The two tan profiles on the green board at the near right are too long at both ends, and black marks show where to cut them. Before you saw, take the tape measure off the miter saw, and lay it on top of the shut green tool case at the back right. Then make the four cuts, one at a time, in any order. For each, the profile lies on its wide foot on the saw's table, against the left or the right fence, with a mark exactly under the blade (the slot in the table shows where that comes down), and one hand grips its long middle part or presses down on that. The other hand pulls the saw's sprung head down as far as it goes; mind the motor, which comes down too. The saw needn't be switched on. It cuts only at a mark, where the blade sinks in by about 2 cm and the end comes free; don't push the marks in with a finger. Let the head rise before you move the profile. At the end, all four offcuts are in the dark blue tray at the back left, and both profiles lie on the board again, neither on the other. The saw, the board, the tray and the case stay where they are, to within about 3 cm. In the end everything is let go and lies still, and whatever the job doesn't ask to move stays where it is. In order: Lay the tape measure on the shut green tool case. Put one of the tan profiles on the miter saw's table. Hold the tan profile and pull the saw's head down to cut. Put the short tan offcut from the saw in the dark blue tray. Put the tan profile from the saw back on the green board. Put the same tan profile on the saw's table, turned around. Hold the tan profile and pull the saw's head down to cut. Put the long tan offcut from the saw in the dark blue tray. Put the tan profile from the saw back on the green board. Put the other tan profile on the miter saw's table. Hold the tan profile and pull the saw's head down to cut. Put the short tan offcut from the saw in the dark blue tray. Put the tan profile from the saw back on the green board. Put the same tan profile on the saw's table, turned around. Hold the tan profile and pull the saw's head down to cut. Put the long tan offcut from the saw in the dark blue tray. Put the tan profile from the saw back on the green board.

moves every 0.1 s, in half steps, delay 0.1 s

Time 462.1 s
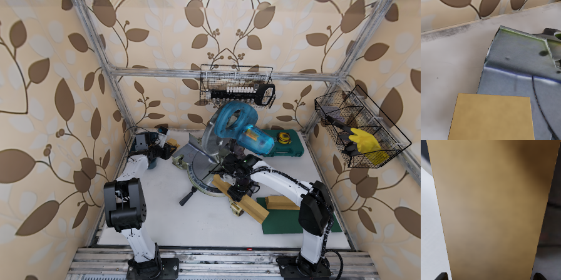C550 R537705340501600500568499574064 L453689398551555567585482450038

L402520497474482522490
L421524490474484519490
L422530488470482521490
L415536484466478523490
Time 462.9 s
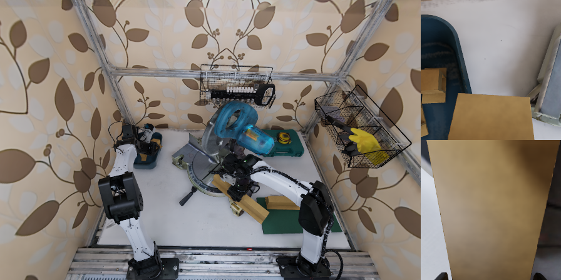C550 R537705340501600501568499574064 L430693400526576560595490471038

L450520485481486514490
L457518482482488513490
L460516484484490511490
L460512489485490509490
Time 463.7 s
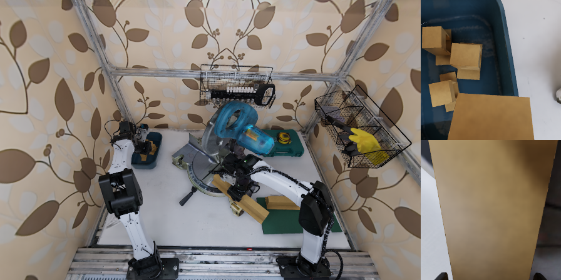C550 R537705340501600501568499574064 L421697400511584552598498482038

L469508489490492505490
L474508488491494503490
L480508487492496502490
L487506487494496501490
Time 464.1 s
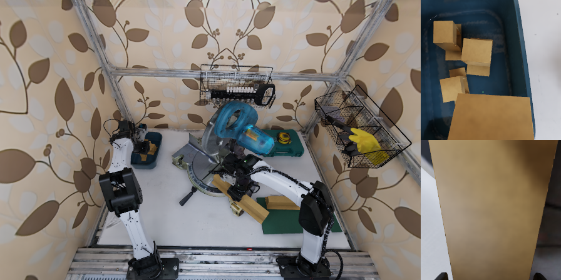C550 R537705340501600501568499574064 L418697400508586550599500484038

L489504488
L490504489
L492504490
L492502490
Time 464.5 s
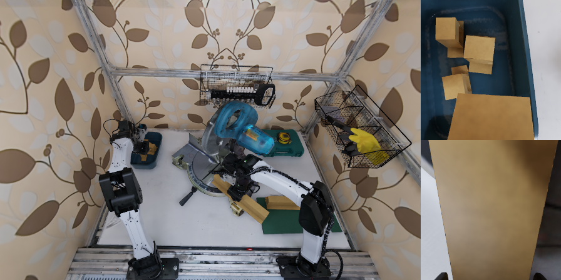C550 R537705340501600501568499574064 L417697399507587550599501485038

L494502491
L499502494
L502500497
hold
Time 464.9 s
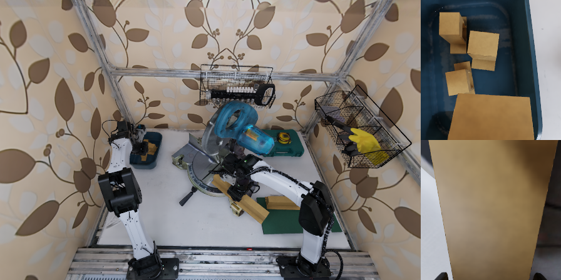C550 R537705340501600501568499574064 L416698399507587549599500486038

hold
R500500500500500500460
R502500501500500500460
R502500501500500500465
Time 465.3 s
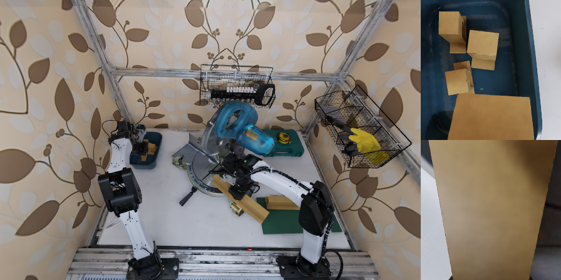C550 R537705340501600501568499574030 L416698398507587549599500486038

R502500501500500500481
R502500501500500500482
R502500501500500500482
R503486499 L501512503
R504472498 L500528504
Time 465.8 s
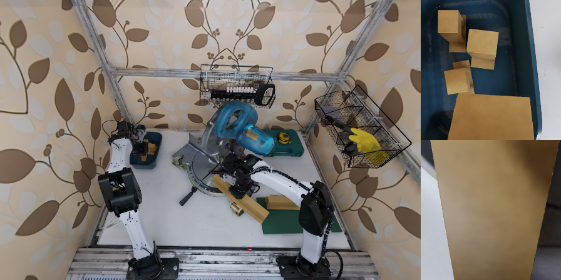C550 R537705340501600501568499574030 L417698398507587548599500486038

R527466480500496500490 L498546511
R549464460500492500490 L495556518
R566468445498490499490 L495556523
R575480439497486498490 L494558525
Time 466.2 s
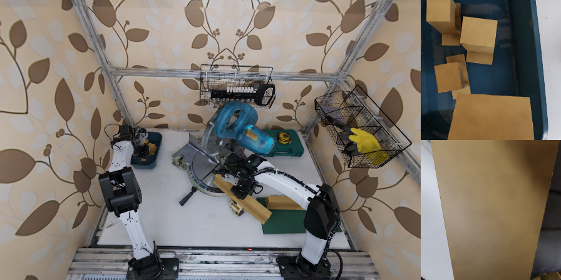C550 R541699336499600502566499575030 L417705397507588547599500486038

R577492440495484497490 L494560525
R581502440494484494490 L493560526
R560504458496486495490 L493546522
R561502463497484498490 L494542520
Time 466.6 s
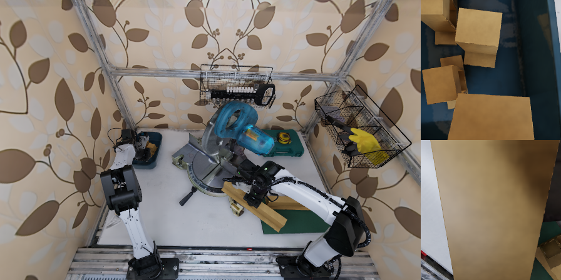C550 R552697327499600502562499579030 L416713399507588548599500486038

R570504464497480498490 L496538517
R585506457495478497490 L496540517
R565504466497480498490 L497538512
R566506471496476495490 L495534511
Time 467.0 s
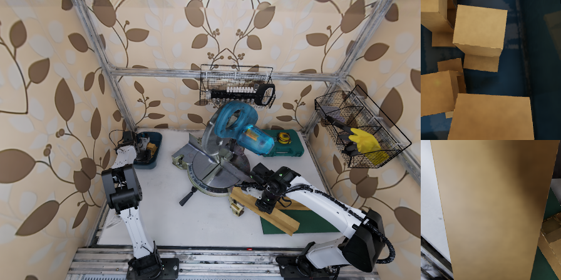C550 R562696322499600503556498583030 L416716400507587549599500486038

R576510475494470494490 L495528511
R592512471494466494490 L498526511
R573508475493472496490 L499524509
R572508477493466496490 L498524506498500499520
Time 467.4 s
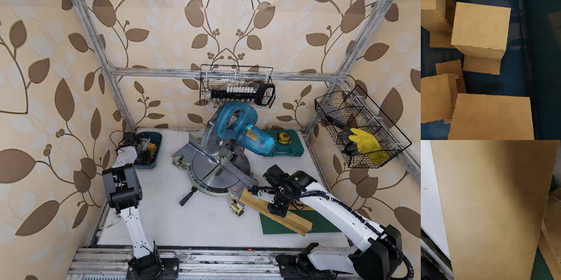C550 R574696320499600505548497588030 L416717401507587549599501486038

R576512482492462495490 L498522506498500499520
R591516480492458495490 L498520506498500499518
R568512479491464496490 L498520506
R566512478491460496490 L498518506
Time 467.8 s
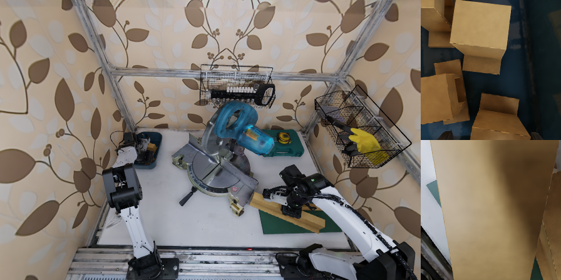C550 R585697319499600505539496592030 L416718401507587549599500486057

R573514478491456496490 L498516506
R589516476489454498490 L500506507
R566512478491460499490 L500498504
R560520477491456499490 L500496504
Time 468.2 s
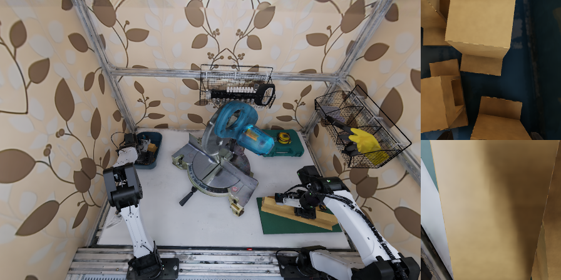C550 R599697319501600505525495597030 L416721401507587548599500486057

R562530478490454501490 L499496502
R571534479490458501490 L501496503
R547554485492464502490 L500478500
R522578492493468503490 L500460500
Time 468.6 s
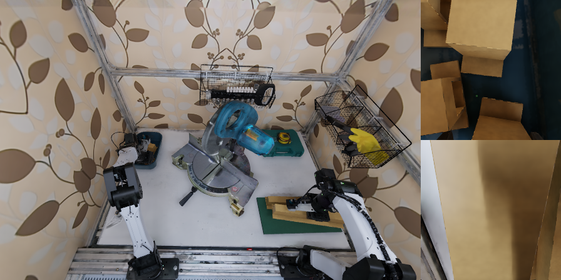C550 R609700316502600504512496599030 L415720402507587548599500486057

R504574493493478503490 L501460498
R501566498496486502490 L503440495
R501560506499492502490 L505422489
R501562503498494503490 L502408489
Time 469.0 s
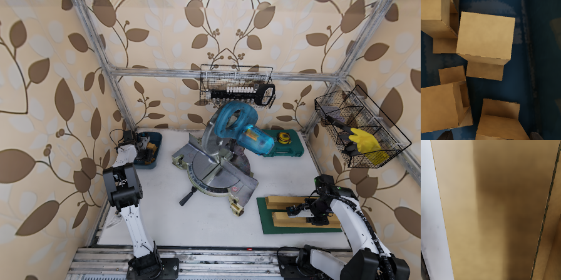C550 R610710316501600503503497600030 L415715403507587548599500486057

R500560500496496502490 L503398473
R500552500 L506396457
R501546498 L507396448
R500538496 L505388444
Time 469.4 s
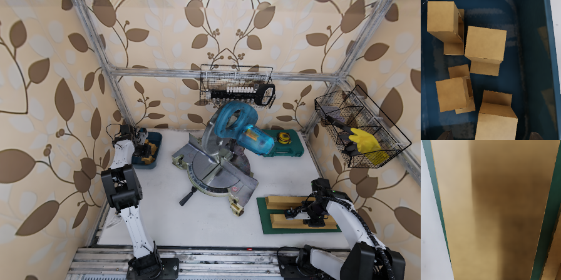C550 R610717316501600503502497600030 L416706401507588547599499486057

R499532494493498503490 L501390439
R498526492493498503490 L499398438
R498522489493498503540 L500424452
R497518486491498503540 L503448469
